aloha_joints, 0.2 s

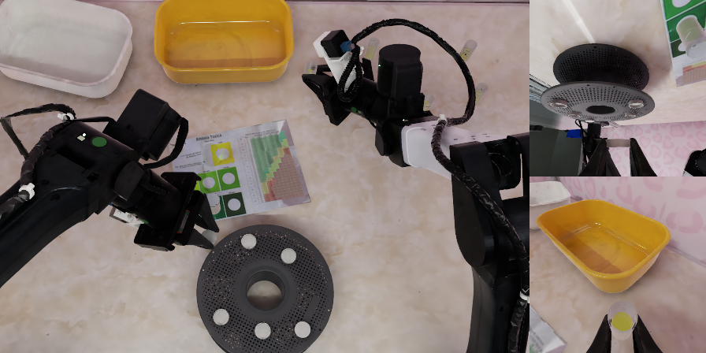R joints 10 130 75 27 -33 -16, 544 -110 64, 63 67 -40, 73 -68 0, 19. L joints -30 96 72 -56 35 -105, 240 56 136, -18 -56 -81, 95 -31 1, 21. Camera 20 -6 877, 38 -2 -92, -1 -100 2
[-0.519, 1.674, 1.254, -0.979, 0.610, -1.833, 0.23, 0.176, 2.262, 1.312, 0.470, -0.575, -0.285, 0.21]

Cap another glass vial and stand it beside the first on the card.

[-0.508, 1.715, 1.315, -0.992, 0.609, -1.842, 0.00, 0.209, 2.148, 1.221, 0.388, -0.679, -0.367, 0.00]
